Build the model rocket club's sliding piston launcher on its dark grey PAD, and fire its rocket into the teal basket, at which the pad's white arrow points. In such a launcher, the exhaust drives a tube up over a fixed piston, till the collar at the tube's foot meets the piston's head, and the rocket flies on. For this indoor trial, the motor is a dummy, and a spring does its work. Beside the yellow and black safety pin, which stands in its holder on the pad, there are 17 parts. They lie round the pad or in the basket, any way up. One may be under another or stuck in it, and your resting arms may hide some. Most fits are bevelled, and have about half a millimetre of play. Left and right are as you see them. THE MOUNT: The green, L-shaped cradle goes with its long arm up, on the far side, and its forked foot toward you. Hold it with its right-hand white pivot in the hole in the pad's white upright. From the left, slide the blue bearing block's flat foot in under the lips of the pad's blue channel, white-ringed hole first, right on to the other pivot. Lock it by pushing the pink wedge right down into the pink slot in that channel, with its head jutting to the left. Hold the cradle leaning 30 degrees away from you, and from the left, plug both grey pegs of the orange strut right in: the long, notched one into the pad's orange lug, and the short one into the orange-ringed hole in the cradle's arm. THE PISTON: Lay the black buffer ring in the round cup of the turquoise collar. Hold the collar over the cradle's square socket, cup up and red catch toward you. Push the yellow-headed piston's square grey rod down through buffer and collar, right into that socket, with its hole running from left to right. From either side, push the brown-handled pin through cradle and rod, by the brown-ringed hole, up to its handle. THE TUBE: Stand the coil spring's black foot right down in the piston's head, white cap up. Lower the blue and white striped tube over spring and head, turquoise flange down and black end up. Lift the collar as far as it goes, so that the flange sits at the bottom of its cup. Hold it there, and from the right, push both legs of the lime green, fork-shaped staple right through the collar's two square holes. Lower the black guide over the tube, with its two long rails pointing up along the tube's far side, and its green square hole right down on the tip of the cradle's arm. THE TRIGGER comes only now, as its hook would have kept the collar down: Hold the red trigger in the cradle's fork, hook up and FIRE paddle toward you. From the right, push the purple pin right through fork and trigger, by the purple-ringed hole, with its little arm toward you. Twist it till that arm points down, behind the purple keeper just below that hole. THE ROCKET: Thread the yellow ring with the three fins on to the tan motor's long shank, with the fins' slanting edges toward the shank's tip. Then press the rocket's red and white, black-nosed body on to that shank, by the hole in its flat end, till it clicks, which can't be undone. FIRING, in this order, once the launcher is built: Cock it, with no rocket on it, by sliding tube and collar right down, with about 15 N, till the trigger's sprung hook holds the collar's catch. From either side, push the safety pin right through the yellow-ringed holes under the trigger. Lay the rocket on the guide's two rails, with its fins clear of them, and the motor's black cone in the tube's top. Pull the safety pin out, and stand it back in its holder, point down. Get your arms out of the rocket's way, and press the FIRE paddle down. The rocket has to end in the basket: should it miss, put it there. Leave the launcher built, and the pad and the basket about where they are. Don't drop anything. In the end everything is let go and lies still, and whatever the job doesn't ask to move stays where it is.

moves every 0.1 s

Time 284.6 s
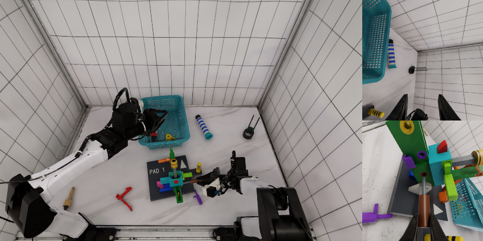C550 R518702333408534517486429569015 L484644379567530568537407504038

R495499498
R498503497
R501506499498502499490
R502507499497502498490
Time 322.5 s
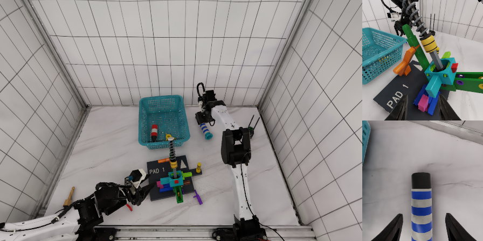C550 R531710429487589543595499532057 L472686329573528562564500423038

R498498498
R499498498
R499498499
R500498499
R500498499
R500498499
R500498499
R500498499
R500498499
R500498499
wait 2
R501498499
R498506503
R496512505501500501500
R495517507
R496517508
R496522507
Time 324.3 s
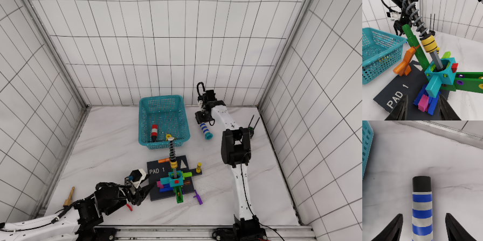C550 R530709431485588545595499532057 L472686329573528562564500423038

R496526507
R495529507
R495528508
R495523507
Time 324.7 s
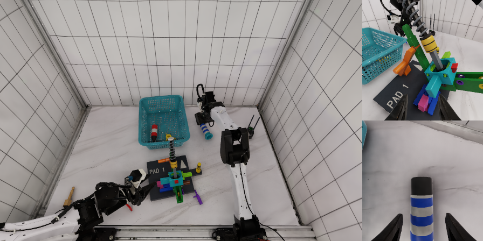C550 R530713431486589544595499532057 L472686329573528562564500423038

R495520508
R495520508
R495520507
R495520505
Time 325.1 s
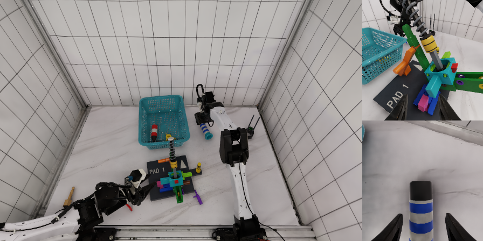C550 R530714433485588545595499532057 L472686329573528562564500423038

R495519504
R495517504
R495516504
R496517503
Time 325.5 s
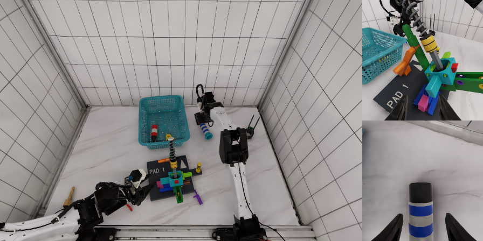C550 R530715433485588545595499532057 L472686329573528562564500423038

R496516501
R497511500
R498503500
hold
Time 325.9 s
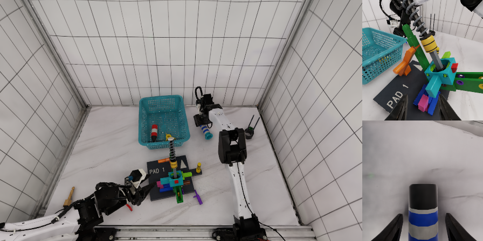C550 R529719433485589544595500533057 L472686329573528562564500423038

hold
hold
R501499499500500500465
R500499499500500500465
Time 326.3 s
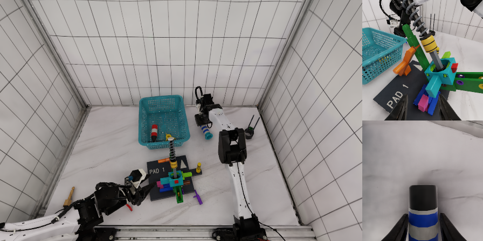C550 R529719434485588544595500532038 L472686329573528562564500423038

R501500499500499500480
R501500499500499500489
R501500499500499500489
R501500499500500500489
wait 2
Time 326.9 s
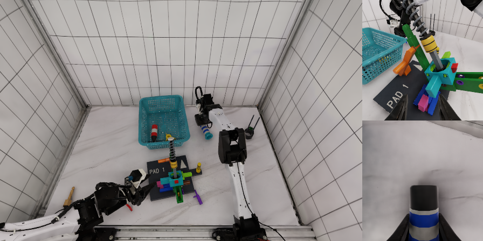C550 R529719434485588544595500532034 L472686329573528562564500423038

hold
hold
R500484499 L505488513501505494500
R500467499 L510476527502510488500
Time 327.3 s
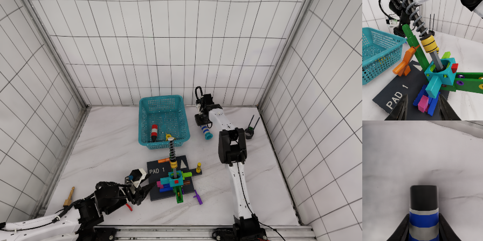C550 R529718433485589544595500532034 L472687332574529561564498424038

R494454499503500497490 L509468534504513486500
R488444502509499495490 L512459529509518484500
R484447498510500493490 L511455520512520484500
R480441495513500492490 L505456517516521485500
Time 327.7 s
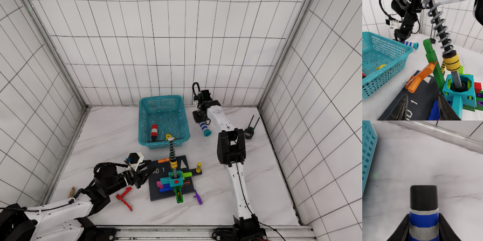C550 R526711433486588546594497534034 L471683344579522557560491421038

R481432497516501492490 L498463515516520488500
R484428499519502492490 L492468515517520490500
R492439505517503494490 L497473505515517493500
R493442504517504494490 L503478496512514495500
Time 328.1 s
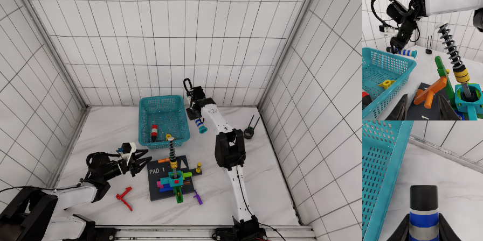C550 R517698431490583554593487536034 L467677353586509550550492414038

R493443502518505495490 L506483489510510497500
R489439498519505494490 L505489492507507499500
R490442499517504496490 L503494495505504500500
R488435500519504498490 L502496497503503500500
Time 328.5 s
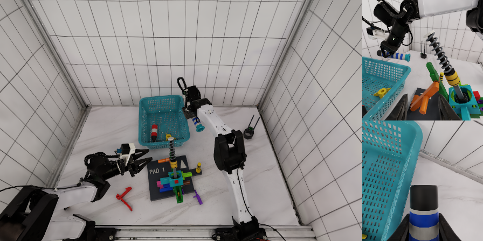C550 R512689429495578563592478534034 L469673350590504543543497410038

R489434498520504499490 L502497498502502500500
R488433494520505499490 L501498499
R491442497518505500490
R488439495519504502490
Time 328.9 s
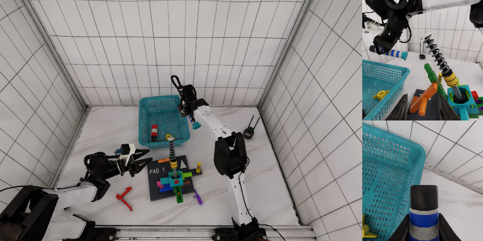C550 R507679426496570571591473531034 L469672350591503542542499409038

R489439492519505503490
R487435488520505504490
R490440493518505504490
R489437490519504505490
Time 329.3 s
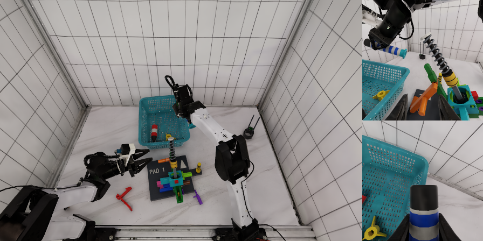C550 R501671422495562578591470529034 L469672350591503542542499409038

R490437488520505506490
R488437483520505507490
R491442488518505507490
R490439486519504509490
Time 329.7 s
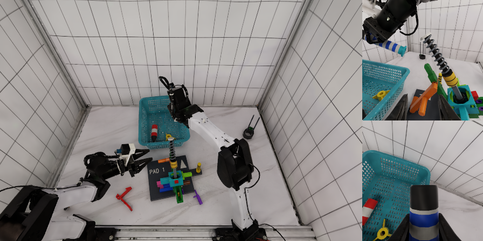C550 R496662416493554584592470527034 L469672350591503542542499409038

R492439484519504510490
R491438478520504510490
R492442484518504510490
R492440482518504512490
